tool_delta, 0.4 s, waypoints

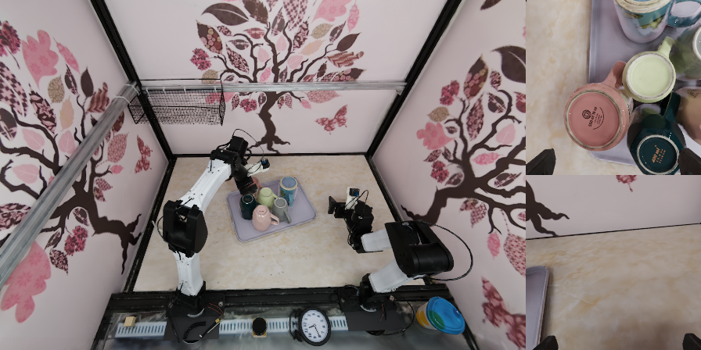R 349 785 524, -5 27 96, 100 7 3, 94. L -54 695 552, 31 90 32, 36 20 -91, 94. Camera 877, 0 76 64, 100 0 0

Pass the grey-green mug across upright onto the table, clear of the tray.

L554586519455498550500
